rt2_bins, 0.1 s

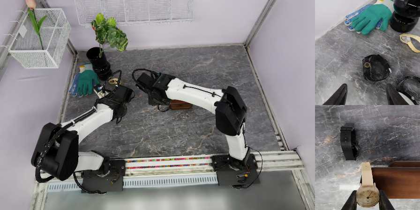R 300 30 102, 36 -1 -93, 0 -100 1, 32. L 298 295 98, 54 54 -64, 67 -74 -5, 56. Camera -110 40 841, 46 0 -89, -4 -100 -2

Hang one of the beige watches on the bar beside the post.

0 128 123 128 128 128 128 178 125 127 128 129 129 124 96
